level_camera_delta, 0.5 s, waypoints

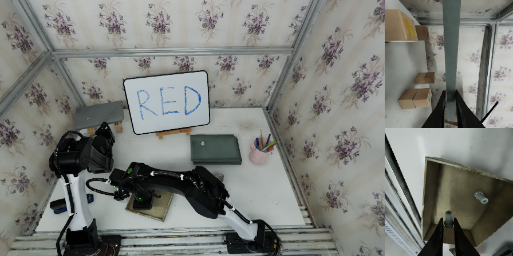R -180 811 285, 1 100 -1, 2 1 100, 15. L -447 755 666, -27 -5 96, 2 -100 -5, 14. Camera 863, 0 76 65, 100 0 0

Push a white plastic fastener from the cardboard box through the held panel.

R500490500500444501485 L500500500500500500486
